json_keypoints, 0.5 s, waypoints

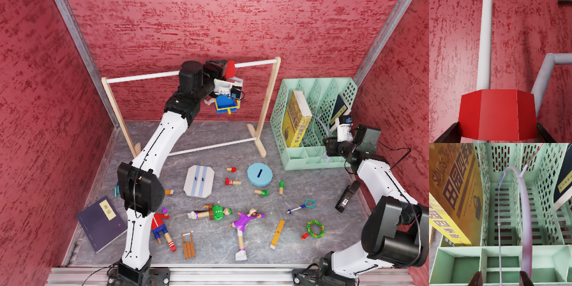R 450 -394 214, 83 5 -56, 6 -100 0, 29. L 571 32 442, 82 -58 -2, -2 1 -100, 63. Camera -119 73 890, 63 -1 -77, 0 -100 2
{"right": {"points": [350.4, -400.6, 281.6, 448.1, -369.5, 214.5, 451.2, -418.8, 214.4]}, "left": {"points": [472.7, 101.5, 445.0, 569.8, 32.6, 400.9, 571.4, 31.6, 483.6]}}

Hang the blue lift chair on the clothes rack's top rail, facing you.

{"right": {"points": [350.6, -401.5, 281.6, 447.8, -369.7, 214.0, 451.2, -419.7, 213.9]}, "left": {"points": [466.4, 102.3, 453.7, 564.6, 33.7, 431.3, 564.7, 33.0, 473.1]}}
